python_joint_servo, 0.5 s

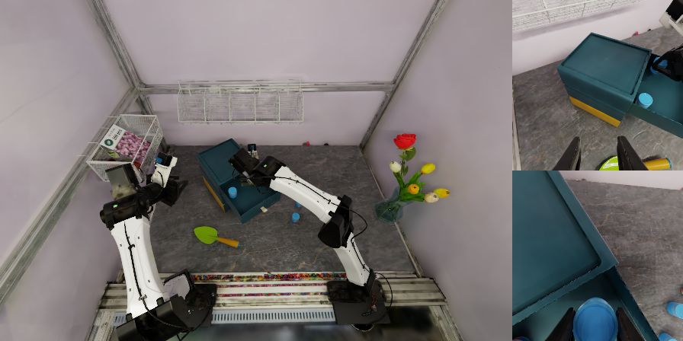R joints 53 127 132 -66 32 38, 386 63 224, 65 3 -76, 8 -100 3, 32. L joints 26 59 73 -57 45 34, 281 306 331, 75 -42 -51, -48 -88 1, 34. Camera -126 70 891, 62 -2 -78, -2 -100 1
right.servo_j([0.932, 2.224, 2.311, -1.145, 0.550, 0.671])
right.gripper.move(0.032)
left.servo_j([0.454, 1.036, 1.269, -1.000, 0.782, 0.599])
left.gripper.move(0.034)

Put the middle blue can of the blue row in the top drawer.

right.servo_j([0.934, 2.147, 2.040, -0.930, 0.547, 0.675])
right.gripper.move(0.026)
